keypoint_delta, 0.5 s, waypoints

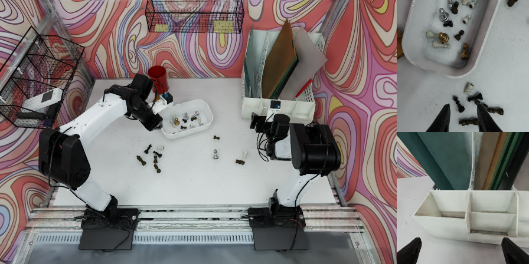R 277 782 610, -6 32 94, 99 11 3, 90. L -169 718 520, 28 93 24, 63 1 -77, 33. Camera 879, -1 83 56, 100 1 0

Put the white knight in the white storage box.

R500500500 L475620486525488469551489495
